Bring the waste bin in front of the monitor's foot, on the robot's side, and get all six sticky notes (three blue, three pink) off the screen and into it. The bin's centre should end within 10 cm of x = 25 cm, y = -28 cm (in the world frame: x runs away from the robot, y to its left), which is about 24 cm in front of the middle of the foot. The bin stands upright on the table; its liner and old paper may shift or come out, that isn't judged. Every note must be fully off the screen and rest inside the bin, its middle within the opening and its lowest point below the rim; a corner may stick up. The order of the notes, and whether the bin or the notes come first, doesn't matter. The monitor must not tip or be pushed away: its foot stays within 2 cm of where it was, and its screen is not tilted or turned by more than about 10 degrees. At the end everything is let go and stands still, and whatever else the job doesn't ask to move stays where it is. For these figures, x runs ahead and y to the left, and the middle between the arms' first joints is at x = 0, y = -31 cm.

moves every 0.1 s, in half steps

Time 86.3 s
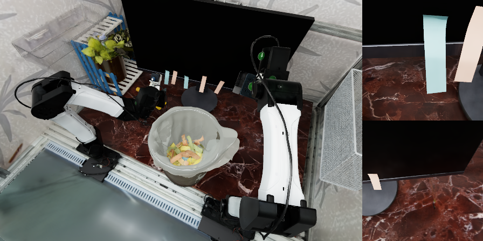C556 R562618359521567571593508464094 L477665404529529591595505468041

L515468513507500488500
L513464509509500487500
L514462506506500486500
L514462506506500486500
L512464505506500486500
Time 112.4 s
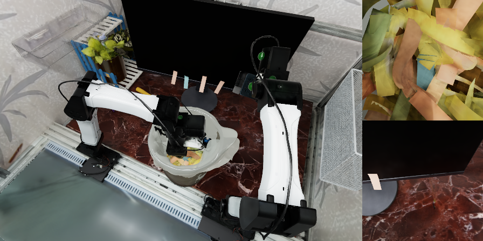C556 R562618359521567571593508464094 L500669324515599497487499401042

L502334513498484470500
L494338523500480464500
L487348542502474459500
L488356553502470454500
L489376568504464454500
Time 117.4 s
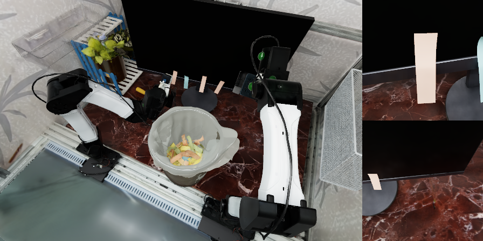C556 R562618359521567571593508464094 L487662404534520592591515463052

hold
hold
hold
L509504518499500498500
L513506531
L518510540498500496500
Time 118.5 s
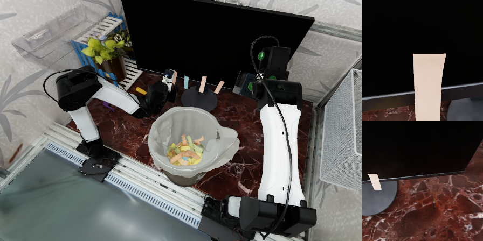C556 R562618359521567571593508464094 L490663412534519592592513463052

L508508516
L508510516
L506508513
L507508510
L505508506500500500460
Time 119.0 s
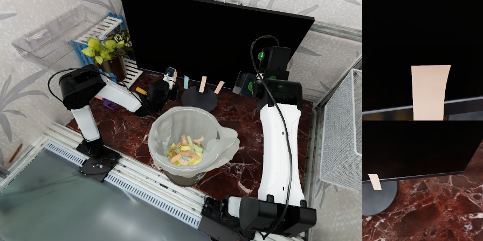C556 R562618359521567571593508464094 L491663415534519592592513463052

L504508505500500500460
L504508503500500500476
L501508502498500501492
L501508502498500501493
L501508502498500501493
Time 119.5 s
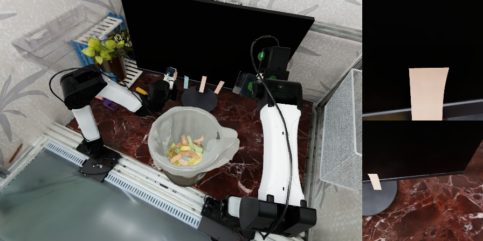C556 R562618359521567571593508464094 L491663415535519592592513463017

L501508502
L501508502
L500508500
L498506501
L498506501
L498508501
L498506501
L498506501
L498506501
L491498482
L484488463
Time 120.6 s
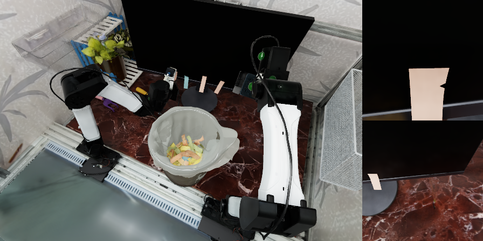C556 R562618359521567571593508464094 L491663415534519592592512463017

L483462444496506506490
L482436427495512507490
L493400417492524506490
L502386417487532509490
L516394419479540517490
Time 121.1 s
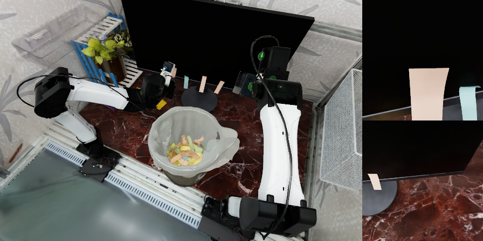C556 R562618359521567571593508464094 L491650405542523588588513454017

L523410415475546521490
L520442405470548530490
L515466395468548536490
L510478388468546536490
L504480389469542533490
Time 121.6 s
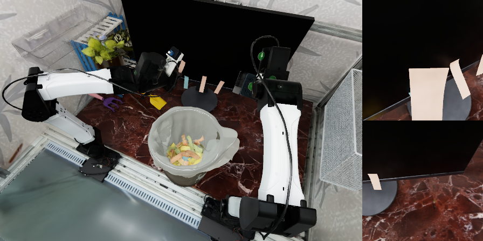C556 R562618359521567571593508464094 L498631391560541569571514431017

L495488409476532528490
L494494410477528527490
L496500406477528531490
L497502412480526528490
L495496409482526527490
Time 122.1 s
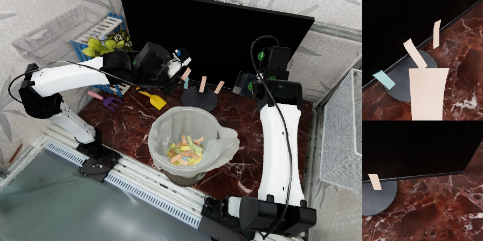C556 R562618359521567571593508464094 L500626373563561548552512416017

L489498405480526528490
L491498413483524524490
L489504410482524527490
L486512407484524530490
L489512414486522527490
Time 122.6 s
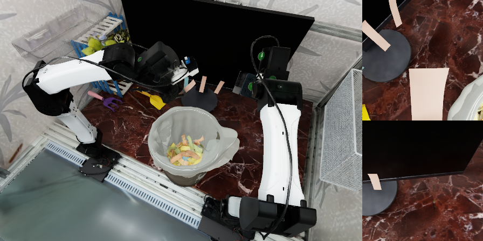C556 R562618359521567571593508464094 L502625357559575531536510407017

L486522413485522529490
L485528414486522531490
L486524422488520526490
L484538423487522529490
L482548427488522530490
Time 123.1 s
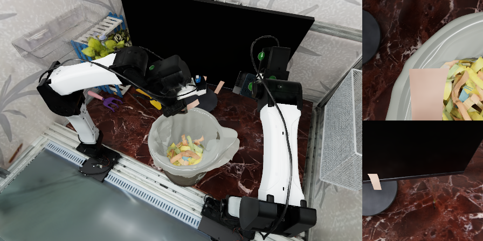C556 R562618359521567571593508464094 L502631343547587517522507403017

L484546432489522528490
L485554434491522527490
L484560436491524527490
L483562439492524524490
L482576444493524526490
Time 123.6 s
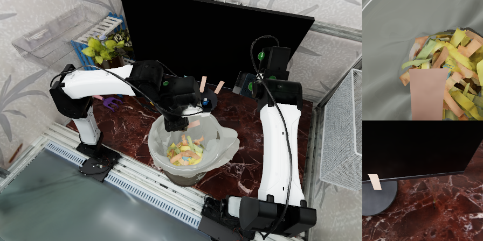C556 R562618359521567571593508464094 L502642332532594506510503401017

L480586450495524527490
L484590454497524526490
L489590463496524520490
L488590470496524515490
L487588478497522513490
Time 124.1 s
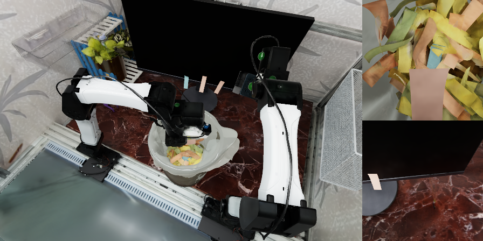C556 R562618359521567571593508464094 L498661327515599501499501400017

L494582483498522505490
L499574485498520501490
L501564488499518498490
L503550487499516498490
L503542487499514498490
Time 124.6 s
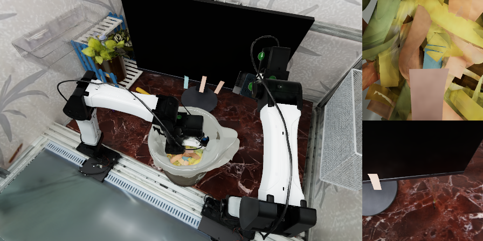C556 R562618359521567571593508464094 L497673326511599499492500400017

L499534489499512498490
L496530491499510498490
L494526492500510500490
L495526494500508500490
L493526495500508500490
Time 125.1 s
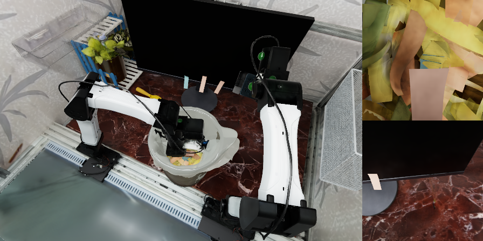C556 R562618359521567571593508464094 L498677325512599498488499401017

L491528495500508500490
L491526495500508500490
L493518495500506500490
L493512495500506500490
L491510495
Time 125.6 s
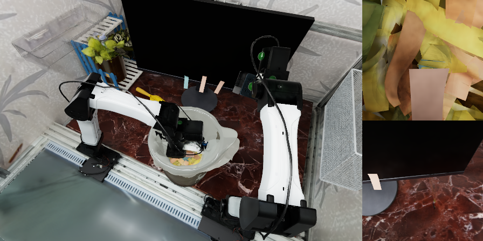C556 R562618359521567571593508464094 L498680325513599497487499401017

L489510496
L487510495
L487510495
L489506496
L496498495
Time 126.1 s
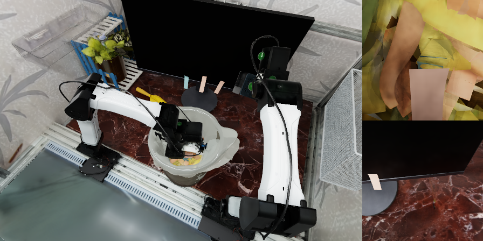C556 R562618359521567571593508464094 L497682326511599498486499401017

L500494496
L498494496
L499494498
L499494498
L499492498
L499492498
L499494498
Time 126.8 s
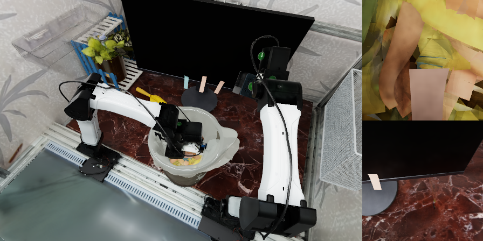C556 R562618359521567571593508464094 L497682325511599498485499401017

L499494498
hold
hold
hold
hold
L500498500501500502526
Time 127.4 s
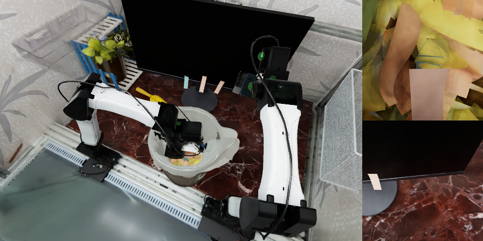C556 R562618359521567571593508464094 L497681325512599497485499401020

L500496500501500502526
L502446499502498499519
L504396500500496496500
L516354501499492485500
L513340503498490479500
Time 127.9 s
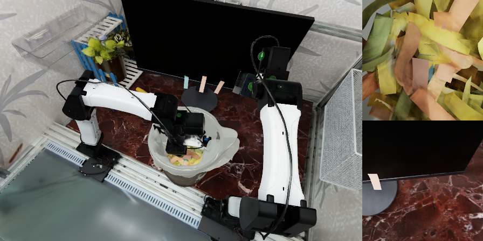C556 R562618359521567571593508464094 L500666324518598497486499401042

L502348517498484474500
L496358529499482471500
L496376546499476467500
L499384561499472462500
L501400575502466459510
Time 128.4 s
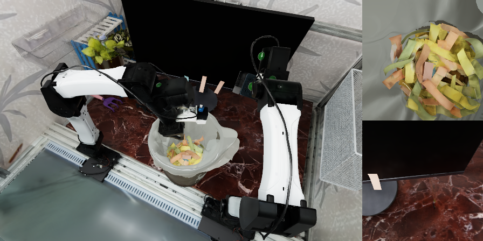C556 R562618359521567571593508464094 L499640329540592497495499400044

L507408581503464456510
L511422586505462455506
L514440591505460455500
L518464569505468469500
L522474572506468466500
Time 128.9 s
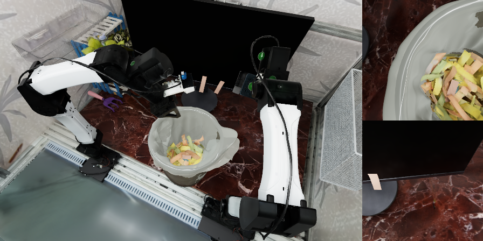C556 R562618359521567571593508464094 L497627343559580508515499401052

L524476582507464463500
L520482573506468471500
L520474582507466465500
L520476586509464460500
L516486577508468467500
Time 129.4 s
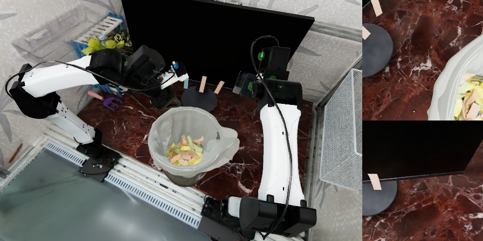C556 R562618359521567571593508464094 L495629356566572522533499406052

L516486583509466464500
L521486588512466461500
L516492583512468465500
L515498584513468463500
L517498585516468459500
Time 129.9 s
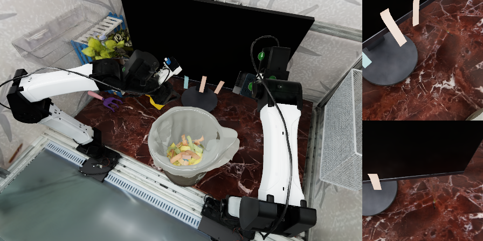C556 R562618359521567571593508464094 L494634369570562537548498413052

L513504585514470460500
L515506584516470459500
L517508581518472455500
L516514577518472455500
L516518574521472456500
